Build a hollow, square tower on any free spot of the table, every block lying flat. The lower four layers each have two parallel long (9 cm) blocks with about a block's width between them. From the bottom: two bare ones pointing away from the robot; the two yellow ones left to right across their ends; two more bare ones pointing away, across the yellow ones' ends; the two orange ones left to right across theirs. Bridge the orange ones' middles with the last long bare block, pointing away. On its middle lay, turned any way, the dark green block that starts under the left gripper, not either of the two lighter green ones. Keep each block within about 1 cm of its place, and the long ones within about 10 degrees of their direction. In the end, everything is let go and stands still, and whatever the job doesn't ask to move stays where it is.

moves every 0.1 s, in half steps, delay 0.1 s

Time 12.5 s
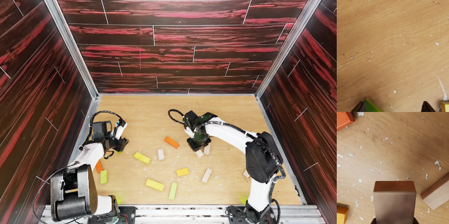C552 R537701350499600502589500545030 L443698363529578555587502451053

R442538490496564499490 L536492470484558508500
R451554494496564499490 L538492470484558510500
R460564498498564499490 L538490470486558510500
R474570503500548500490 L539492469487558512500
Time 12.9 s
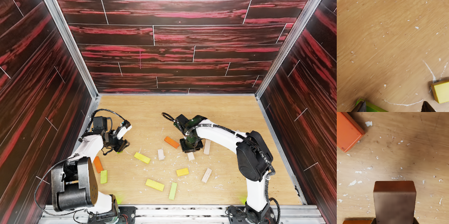C552 R529705347500600500598500518030 L446698360536584540573502431053

R483570506502532499490 L537492468487558512500
R493564504500516500490 L535492468487558514500
R496556501499508498490 L531492467488556516500
R498544501 L529494468488556518500
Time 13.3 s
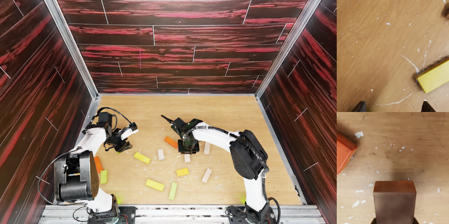C552 R526711348499600501600501503030 L451698357539589525551501414053

R498536499 L526494466488554518500
R499532496 L524494467491554519500
R503532495 L522494467491554519500
R502532493 L521494468491554521500
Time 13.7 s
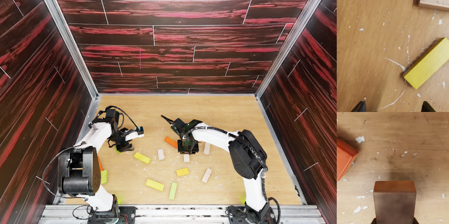C552 R526712349498600502600502502030 L455698355535593512527502404053

R502534493 L521496470493554520500
R502528493 L519496468493552520500
R501518496 L519494468495552520500
R501506502500502500521 L517494471495552522500
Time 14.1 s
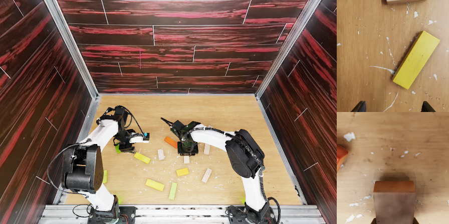C552 R526716348500600500600500502030 L459699351527596502501502400053

R501500502502500499521 L517494471497552521500
R502472501502500499515 L518498473497552521500
R504444499 L516500473499552521500
R508418500500502500500 L510502477501548520500
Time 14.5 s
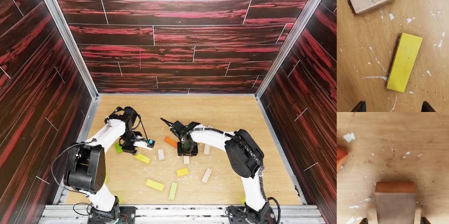C552 R526717347500600500600500501049 L463699348517599498475502403053

R508394506 L507502480501542518500
R529394517505510503500 L500502484499528513500
R555406521504516501500 L496500485496518507500
R579432525502522499500 L494500485495510503500
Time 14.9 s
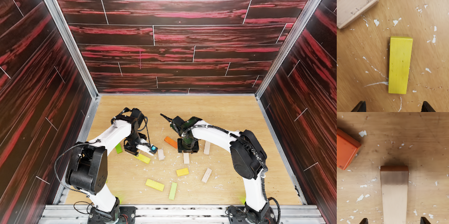C552 R527707348500600500600500500049 L465700347509600498457502410053

R591450530500524500500 L496500485495506503500
R591464530502522499500 L498500486494504502500
R587472523502520499500 L498500484492504502500
R561476513502512499500 L500498485494502502500
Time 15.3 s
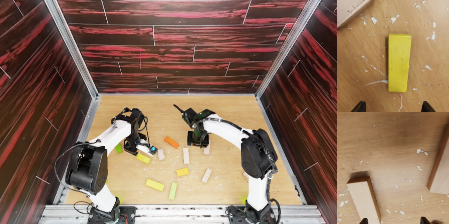C552 R539702354500600500599500486049 L465700347507600499455502411053

R551478514502508499500 L500498485494502502500
R545478513502506501500 L499498490
R547480513502506501500 L498498494
R547480513504506501500 L499500498
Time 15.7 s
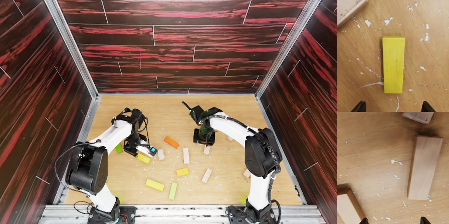C552 R547702356501600499598499479049 L464700346507600496454499411053

R531478508
R523480508505500503500
R519480509507500502500
R523484510507502502500
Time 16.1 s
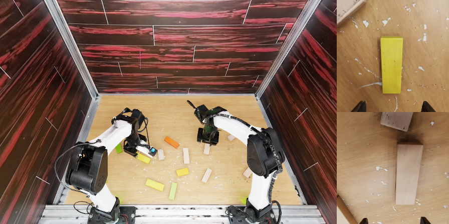C552 R551703357501600498597498476049 L464700345506600495454499411053

R523486510507504502500
R523484510507504502500
R522482513507502502500
R517480510507502502500
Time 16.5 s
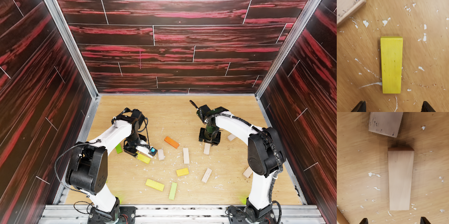C552 R554704358501600498596498473049 L464700345506600495454499411053

R512478507507500502500
R510478506507498502500
R507478504507498502500
R507476504507498502500
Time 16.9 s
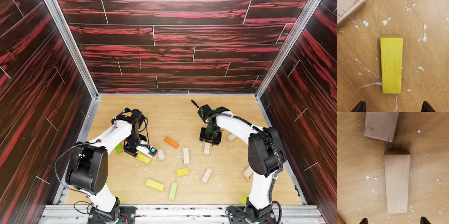C552 R555704359501600498596498472049 L464700345506600495454499411053

R507476504507498502500
R507478504
R505488503
R504498499
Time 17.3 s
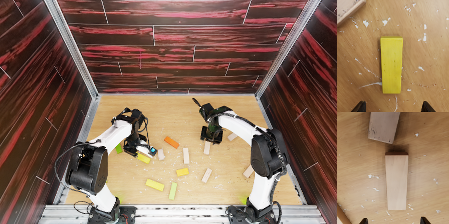C552 R555701359500600501596501473049 L464700345506600495454499411053

R502502499
R501504498
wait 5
R504518501
R507534504498500499500
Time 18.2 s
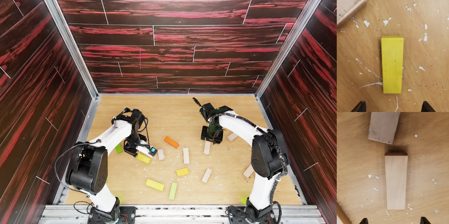C552 R556701359500600501596501473049 L464700345507600496454499411053

R506556509
R504572514498498501500
R500578515
R496574516
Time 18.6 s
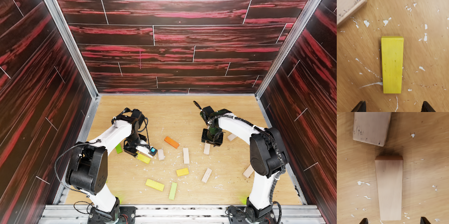C552 R557708358501600499596499473049 L464700345507600496454499411053

R492552517
R490536517
R491522515
R493518512
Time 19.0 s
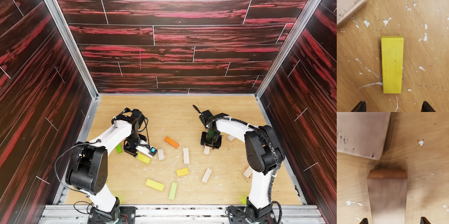C552 R557715359501600499596499474049 L464700345507600496454499411053

R496516507
R495516505
R497516503
R497516503
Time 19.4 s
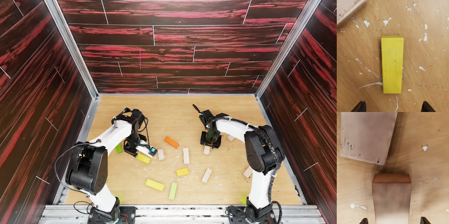C552 R557715360500600500597500474049 L464700345507600496454499411053

R499514502498500501469
R499508502500500500469
R498474501501500502483
R498444501501500502490
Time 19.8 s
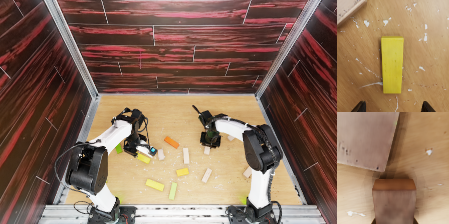C552 R557717360501600500597499474029 L464700345507600496454499411053

R498422501501500502490
R495404503502500501490
R495416503
R498438499
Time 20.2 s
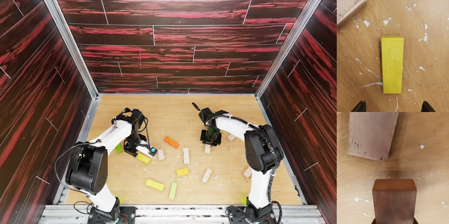C552 R557711361501600498597498474029 L464700345507600496454499411053

R501460496
R499468496
R498468501
R497468503505500503490
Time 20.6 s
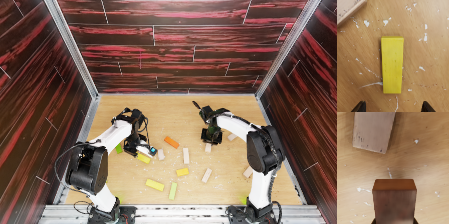C552 R557708360502600497597498474029 L464700345507600496454499411053

R495470505507502504490
R496476507507502504490
R497488503
hold
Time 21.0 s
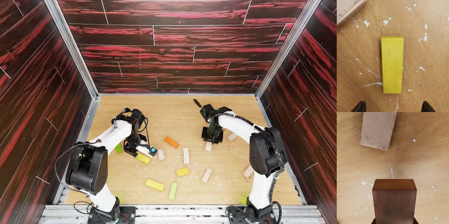C552 R557704360500600500597500474029 L464700345507600496454499411053

R498504501
R498504501
R498504501
R498504501
R498504501
R498504501
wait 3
R485500489498492499490 L508514498
R469496477498486499490 L517528494
R453496461498478499490 L519552493
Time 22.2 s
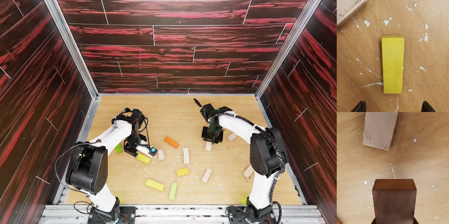C552 R556704360500600500597500474029 L465700346507600496454500411053

R440496445498472499490 L515572488
R439504440498470499490 L508576492
R446512438499472498490 L503570497
R460536450500472500490 L503550503
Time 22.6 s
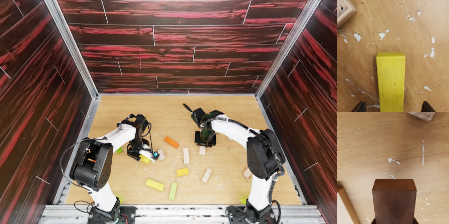C552 R546705353500600499599500487029 L467710344506600494453498412053

R472554466500472500490 L503534503
R487558483502480501490 L502520501
R493556496502486501490 L501514496
R495548497502490499490 L497512490
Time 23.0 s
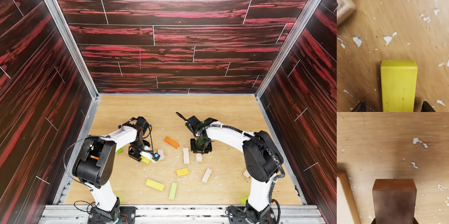C552 R542711348500600500600500497029 L468714346507600497453500412053

R497542497499492498490 L497512488
R500532492498494499490 L496510486
R501526489497494497490 L496510486
R503522489495494497490 L497508488496498501465
